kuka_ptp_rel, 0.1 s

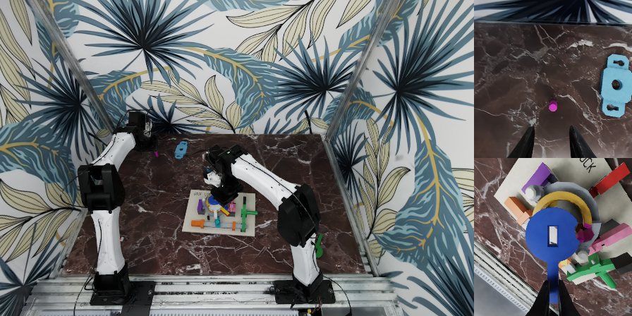R joints 41 113 104 -80 -11 -4, 264 -30 143, -13 16 -98, 69 -69 -21, 10. L joints 1 133 120 -45 -1 -2, 579 320 96, 50 3 -87, 5 -100 0, 35. Camera -113 -65 890, 62 -1 -79, -1 -100 1

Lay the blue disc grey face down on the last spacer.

R: PTP_REL {A1 0.05, A2 0.00, A3 0.01, A4 0.02, A5 0.00, A6 0.02}
R: GRIP(0.0)
L: GRIP(35.0)
